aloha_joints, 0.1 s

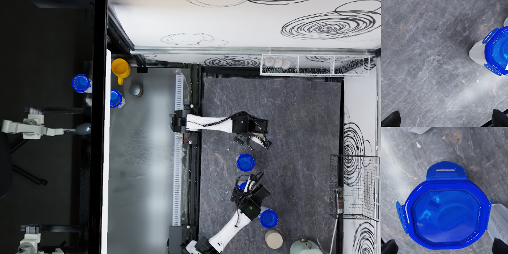R joints 47 111 107 -81 1 -28, 265 -27 170, 5 5 -100, 96 -26 4, 93. L joints -2 77 81 -76 11 31, 275 260 235, 29 -21 -93, -57 -82 1, 94. Camera 23 256 2016, -1 2 -100, 100 2 -1
[-0.035, 1.346, 1.417, -1.325, 0.191, 0.535, 0.99, 0.814, 1.946, 1.864, -1.418, 0.011, -0.495, 0.99]

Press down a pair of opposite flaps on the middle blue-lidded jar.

[-0.035, 1.346, 1.418, -1.325, 0.191, 0.535, 1.00, 0.806, 1.968, 1.876, -1.424, 0.004, -0.504, 1.00]
